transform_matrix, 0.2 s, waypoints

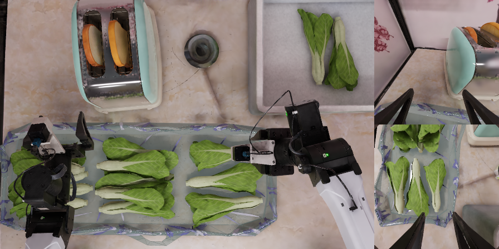R 336 -128 122, -3 49 -87, 100 3 -1, 52. L 410 328 145, 93 9 -36, 10 -99 2, 94. Camera 366 10 953, 4 3 -100, 0 -100 -3
right matrix: -0.023 0.999 -0.028 0.336 0.872 0.034 0.489 -0.128 0.490 -0.013 -0.872 0.122; gripper: 0.052
left matrix: 0.361 0.101 0.927 0.410 0.053 -0.995 0.087 0.328 0.931 0.018 -0.364 0.145; gripper: 0.094

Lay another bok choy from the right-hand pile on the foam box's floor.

right matrix: -0.054 0.999 -0.005 0.342 0.866 0.049 0.497 -0.113 0.497 0.023 -0.867 0.087; gripper: 0.053
left matrix: 0.360 0.101 0.928 0.410 0.053 -0.995 0.087 0.328 0.931 0.018 -0.363 0.145
